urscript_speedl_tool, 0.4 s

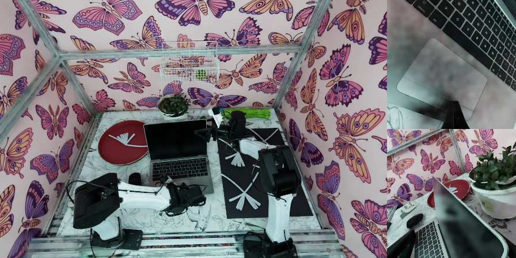R 21 697 563, -95 12 28, 31 37 88, 92. L -66 857 311, 1 83 55, 72 -39 58, 0. Camera 881, -1 78 62, 100 2 0

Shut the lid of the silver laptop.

speedl(in_tool([-0.032, -0.090, -0.040, -0.02, 0.00, -0.43]), a=5) # right
rq_move(0) # right
speedl(in_tool([-0.001, -0.001, -0.001, -0.01, 0.00, 0.00]), a=5) # left
rq_move(255) # left
